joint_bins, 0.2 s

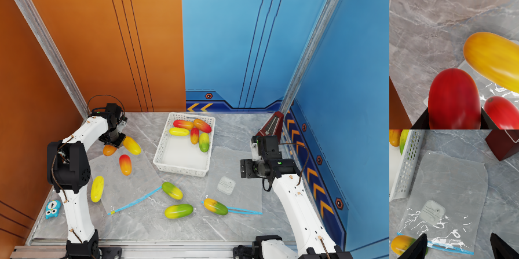R joints 3 64 57 -53 1 0, 274 -289 186, 51 2 -86, 5 -100 1, 79. L joints -3 122 101 -56 -15 17, 462 326 90, 24 24 -94, -27 -91 -30, 52. Camera -136 -58 890, 65 -1 -76, 0 -100 1

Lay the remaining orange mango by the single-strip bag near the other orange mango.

128 128 128 128 128 128 217 135 135 119 143 127 126 121
